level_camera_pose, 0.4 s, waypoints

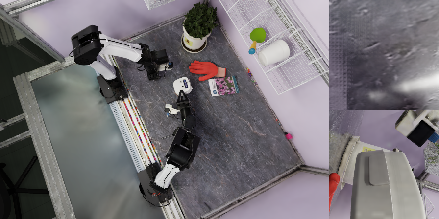R 101 852 256, -13 2 99, -33 -94 -2, 40. L -53 910 395, 15 99 4, 19 1 -98, 56. Camera 941, 0 98 19, 100 0 0
R525713314487502599467406498040 L487728349515599504519501402056

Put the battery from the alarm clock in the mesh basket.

R525713314487502599467406498000 L489732349517598502518499402052
